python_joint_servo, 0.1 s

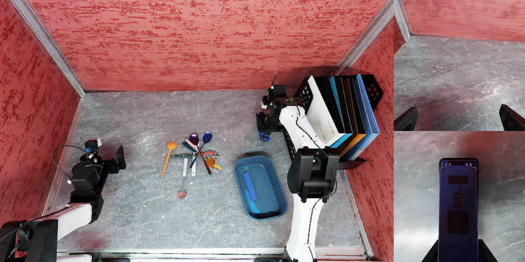R joints 0 137 118 -59 -2 -2, 515 -300 48, 21 1 -98, 3 -100 0, 36. L joints 3 88 20 48 2 -5, 389 313 107, 94 0 -34, 3 -100 8, 90. Camera 51 -7 871, 48 -1 -88, 0 -100 1
right.servo_j([-0.005, 2.393, 2.057, -1.024, -0.030, -0.031])
right.gripper.move(0.036)
left.servo_j([0.051, 1.541, 0.358, 0.835, 0.035, -0.092])
left.gripper.move(0.090)

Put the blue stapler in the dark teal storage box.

right.servo_j([-0.003, 2.227, 2.061, -1.142, -0.034, -0.063])
right.gripper.move(0.015)
